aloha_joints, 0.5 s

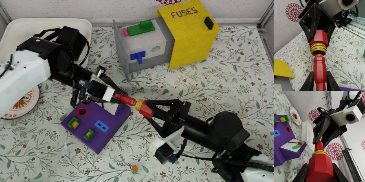R joints 37 69 19 47 -26 -71, 235 -32 210, 45 89 -2, 29 -13 95, 38. L joints -19 103 84 -62 64 108, 274 45 211, -24 -87 -43, -78 44 -44, 21. Camera 15 5 708, 49 -1 -87, -1 -100 0
[-0.334, 1.790, 1.458, -1.086, 1.122, 1.891, 0.22, 0.639, 1.210, 0.338, 0.827, -0.449, -1.245, 0.40]

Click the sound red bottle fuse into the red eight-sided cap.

[-0.338, 1.824, 1.512, -1.147, 1.115, 1.940, 0.00, 0.639, 1.210, 0.338, 0.827, -0.449, -1.245, 0.00]
